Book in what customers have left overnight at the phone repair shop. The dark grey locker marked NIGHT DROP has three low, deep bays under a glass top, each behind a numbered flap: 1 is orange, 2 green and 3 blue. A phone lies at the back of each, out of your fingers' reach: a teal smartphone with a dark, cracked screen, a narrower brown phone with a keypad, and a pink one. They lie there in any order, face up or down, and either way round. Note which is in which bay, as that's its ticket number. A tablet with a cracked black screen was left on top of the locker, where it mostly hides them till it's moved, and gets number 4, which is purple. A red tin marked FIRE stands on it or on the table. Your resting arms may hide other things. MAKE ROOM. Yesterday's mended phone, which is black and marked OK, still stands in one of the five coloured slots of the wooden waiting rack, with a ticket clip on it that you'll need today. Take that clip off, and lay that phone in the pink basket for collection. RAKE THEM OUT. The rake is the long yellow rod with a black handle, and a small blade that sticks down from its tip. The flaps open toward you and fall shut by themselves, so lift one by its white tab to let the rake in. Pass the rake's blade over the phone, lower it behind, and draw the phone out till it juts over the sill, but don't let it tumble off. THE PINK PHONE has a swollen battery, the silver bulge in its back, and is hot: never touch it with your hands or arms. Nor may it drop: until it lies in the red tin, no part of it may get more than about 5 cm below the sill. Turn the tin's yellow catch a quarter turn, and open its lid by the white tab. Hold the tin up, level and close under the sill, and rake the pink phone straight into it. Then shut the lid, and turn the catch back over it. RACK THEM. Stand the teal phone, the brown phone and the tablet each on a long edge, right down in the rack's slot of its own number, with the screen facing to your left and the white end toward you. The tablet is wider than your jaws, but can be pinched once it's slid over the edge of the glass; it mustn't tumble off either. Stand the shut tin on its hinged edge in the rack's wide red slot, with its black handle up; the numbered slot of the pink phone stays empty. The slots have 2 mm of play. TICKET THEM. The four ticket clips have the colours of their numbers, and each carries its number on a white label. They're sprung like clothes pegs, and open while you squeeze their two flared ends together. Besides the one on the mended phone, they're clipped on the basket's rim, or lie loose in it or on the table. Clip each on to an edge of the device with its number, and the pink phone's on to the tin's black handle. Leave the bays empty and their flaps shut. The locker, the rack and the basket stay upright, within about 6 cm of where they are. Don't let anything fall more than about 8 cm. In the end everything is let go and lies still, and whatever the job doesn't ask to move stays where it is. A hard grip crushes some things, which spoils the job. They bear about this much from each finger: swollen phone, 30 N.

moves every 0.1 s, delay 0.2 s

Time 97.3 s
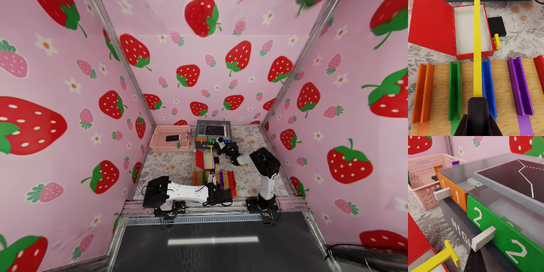C551 R523699392427523565567503574000 L515695315504573568600501493020

R498473498505500503500 L502497500
R497474499504499503500 L501498500
R497475499504499503500 L500498500
R497476500504500503500
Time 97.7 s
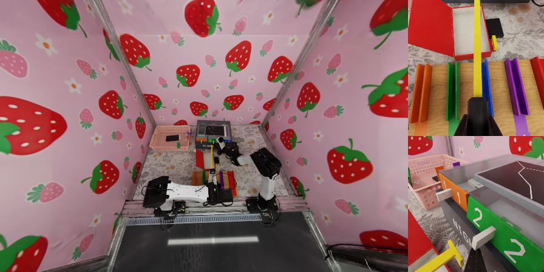C551 R523698391427523565567503574000 L516694315505573568600500493020

R497476500504500503500
R497476500504500503500
R497476500504500503500
R497477500505500503500
R498482502504500502500
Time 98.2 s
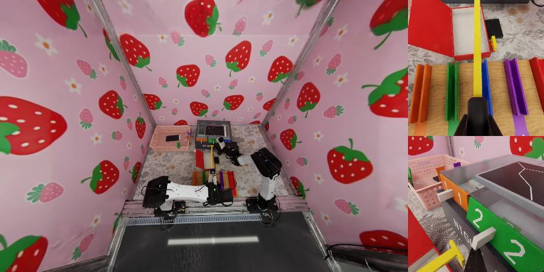C551 R523696391427522564566504575000 L516694315505573568600499493020

R498492502
R499498503
R500499503
R500499503
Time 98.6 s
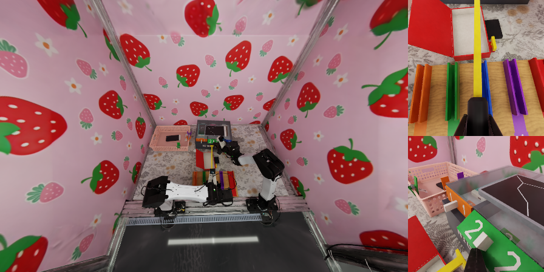C551 R523692391426519564566502575000 L516694315505573568600499493020

R500499503
R500499503
R500499502
R500500503
R501500502
R501501502
R502502502
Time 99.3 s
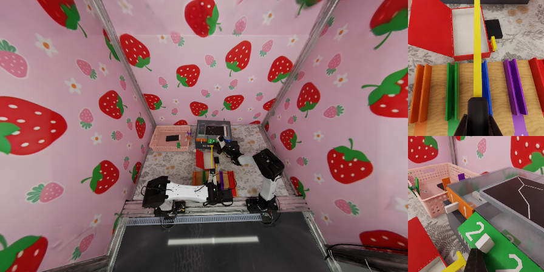C551 R522691391425518564565502576000 L516694315505573568600499493020

R502503501
R502505500
R502506500
R502506500
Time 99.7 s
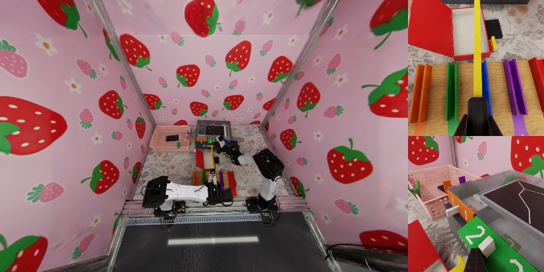C551 R521690391425517564565502576000 L516694315505573568600499493020

R502505500 L502501505
R503505501 L505501511
R503503501500501500500 L506501513
R502500501 L507501512
R503498502 L507501507501502501490
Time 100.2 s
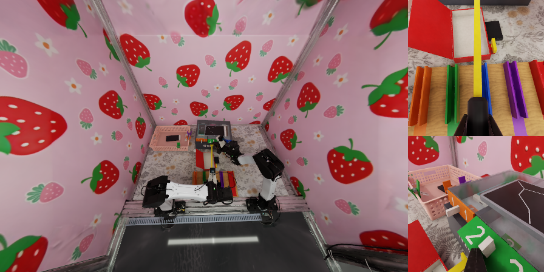C551 R521690391425517564565502576000 L516694318505573568600499494020

R503497502501502500500 L507501504502502501490
R503496503 L507501502503501501490
R503494504 L506500502505500501490
R503494504502502501500 L505500503506500501490
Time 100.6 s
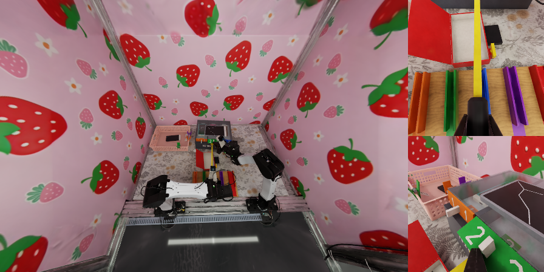C551 R521690391425517564565502576000 L517693319506573569600499493020

R503493504 L505499504507500501490
R503493504 L506499504507500500490
R503494504 L506500504507500501490
R503495504 L507500508507500501490
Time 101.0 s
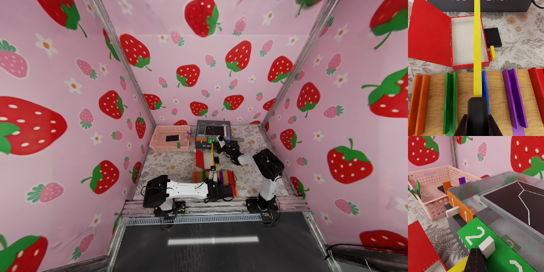C551 R521690391425516564565501576000 L517693320506571570600499493020

R503496504 L508500511507500501490
R503497503 L508500517507500501490
R503498503 L507500521507500501490
R503500502 L506500525506499501490
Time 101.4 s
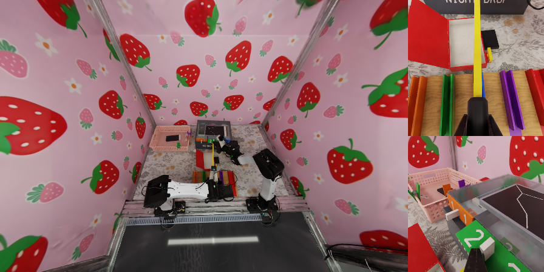C551 R521688391425515565566501575000 L519693321507570571600499492020

R503501502 L505500526507499502490
R503502501 L505500526507500502490
R503503501 L506500526507500501490
R503503501 L506500526507500501490
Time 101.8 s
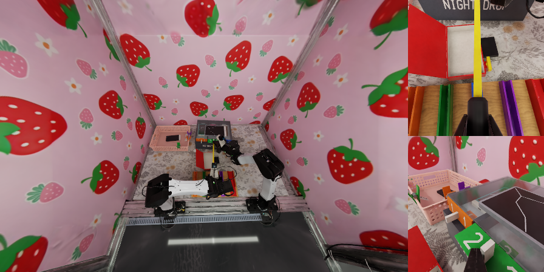C551 R521688392425514565566501575000 L519693327506569572600499492020

R503503501 L507500527507500501490
R503503500 L507500527507500500490
R502504500 L507499527507500500490
R502504500 L507499526507499500490
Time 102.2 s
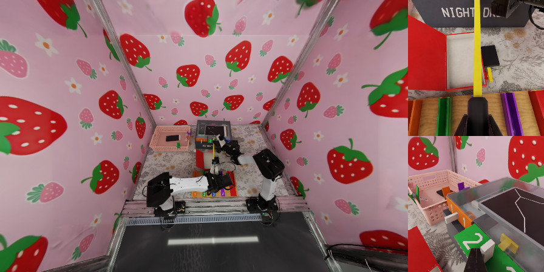C551 R521687392426514565566500575000 L520693334506567574600500492020

R502505500 L508499526507499499490
R502504500 L509498527507499499490
R502504500 L509497527507499499490
R502504500 L509497528507500498490
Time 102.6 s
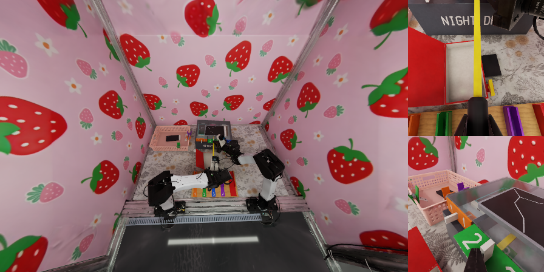C551 R521687392426514565566500575000 L520694340506566575600501492020

R502504500 L510496528507500498490
R502504500 L511495529506500497490
R501504500 L512495530506499497490
R501504500 L513494532506499496490
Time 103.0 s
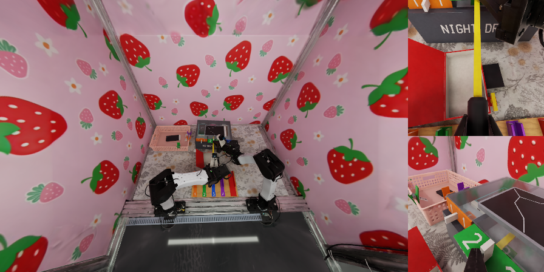C551 R521687392426514565566500575000 L520694347505565576600502492020

R501504500 L515492534505500496490
R515503495 L516491534505500495490
R529502490 L517490534504501495490
R539501486 L517491532504501495490
